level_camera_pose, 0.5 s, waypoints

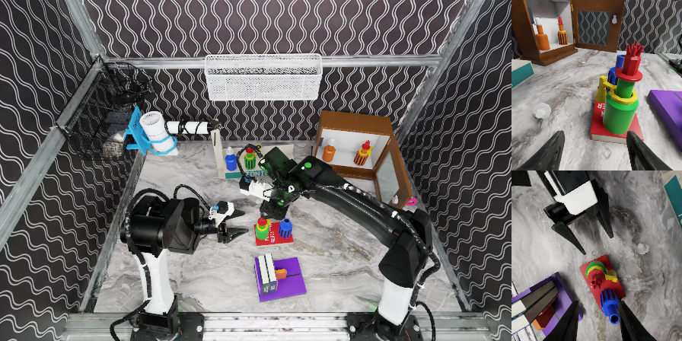R 28 695 405, -36 92 14, 34 -1 94, 39. L -51 821 429, 97 15 19, 19 -5 -98, 64. Camera 888, -1 78 62, 100 1 0
R507674351464592514534499594039 L487705357597515519519495402064

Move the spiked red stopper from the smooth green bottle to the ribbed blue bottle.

R508677351475596510537500593038 L488703351599511509509499400065
